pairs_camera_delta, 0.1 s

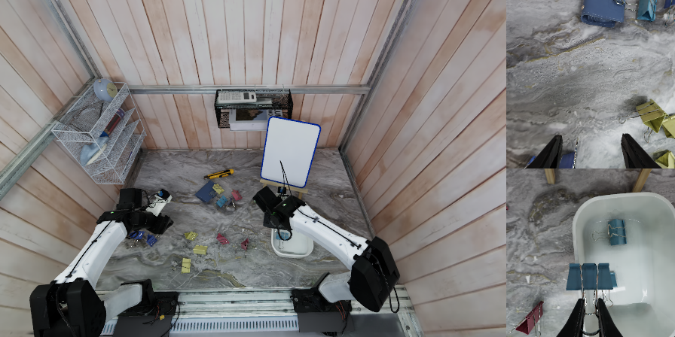R 95 199 826, 8 28 96, 99 11 -12, 17. L -349 202 850, 24 22 95, 89 35 -30, 56. Camera 895, 0 -63 -78

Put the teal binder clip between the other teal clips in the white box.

R: position x=+57 y=+33 z=-21 rotation rx=+0.1 ry=+4.0 rz=+5.9 grip=-17 | L: position x=+55 y=-19 z=+22 rotation rx=-1.3 ry=-9.6 rz=-10.1 grip=+1
